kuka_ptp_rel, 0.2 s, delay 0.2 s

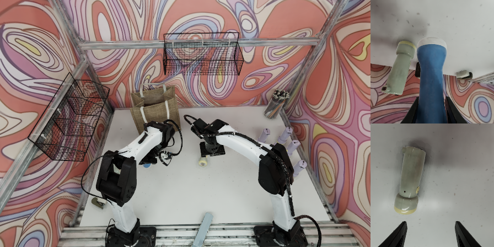R joints 41 121 104 -71 12 37, 338 -54 102, 16 -12 -98, 6 -99 13, 64. L joints -22 105 82 -82 -35 52, 297 285 132, 0 61 -79, -98 -14 -11, 33. Camera -94 65 882, 63 1 -78, -1 -100 -2

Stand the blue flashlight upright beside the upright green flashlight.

R: PTP_REL {A1 0.79, A2 0.02, A3 -1.01, A4 2.07, A5 0.37, A6 3.13}
R: GRIP(64.7)
L: PTP_REL {A1 0.95, A2 -0.02, A3 -1.60, A4 1.52, A5 -1.74, A6 2.87}
L: GRIP(0.0)
